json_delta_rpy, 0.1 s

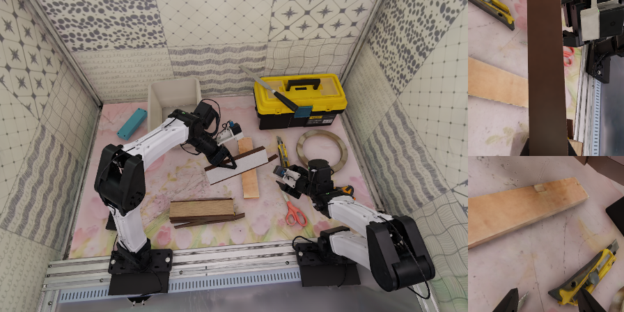R 265 -188 74, 64 49 -59, 77 -50 41, 52. L 269 -1 168, -27 -69 -67, -78 -25 57, 22. Camera -158 9 920, 52 -2 -85, -4 -100 0

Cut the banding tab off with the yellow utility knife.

{"right": {"position": {"x": 12.4, "y": -5.1, "z": -4.1}, "rotation": {"roll": 1.4, "pitch": 1.6, "yaw": -3.5}, "grip": 0.55}, "left": {"position": {"x": 5.1, "y": 6.8, "z": -9.9}, "rotation": {"roll": 0.3, "pitch": -1.8, "yaw": -0.3}, "grip": 0.00}}
